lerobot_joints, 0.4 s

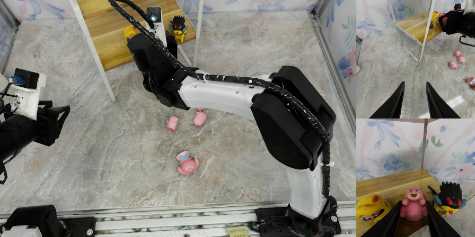R joints 48 119 84 17 47 15, 469 29 189, 97 0 -23, -1 -100 -2, 46. L joints 2 38 38 -35 18 13, 252 259 197, 77 -29 -57, -36 -93 -1, 45. Camera -41 -4 701, 45 -2 -89, -5 -100 0
{"right_j1.pos": 47.7, "right_j2.pos": 118.6, "right_j3.pos": 83.5, "right_j4.pos": 16.7, "right_j5.pos": 47.0, "right_j6.pos": 14.8, "right_grip.pos": 50, "left_j1.pos": 1.6, "left_j2.pos": 38.4, "left_j3.pos": 37.9, "left_j4.pos": -34.8, "left_j5.pos": 18.0, "left_j6.pos": 13.1, "left_grip.pos": 49}

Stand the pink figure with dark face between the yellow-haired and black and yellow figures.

{"right_j1.pos": 47.7, "right_j2.pos": 118.6, "right_j3.pos": 83.5, "right_j4.pos": 17.0, "right_j5.pos": 47.0, "right_j6.pos": 14.7, "right_grip.pos": 65, "left_j1.pos": 1.6, "left_j2.pos": 38.4, "left_j3.pos": 37.9, "left_j4.pos": -34.8, "left_j5.pos": 18.0, "left_j6.pos": 13.1, "left_grip.pos": 49}
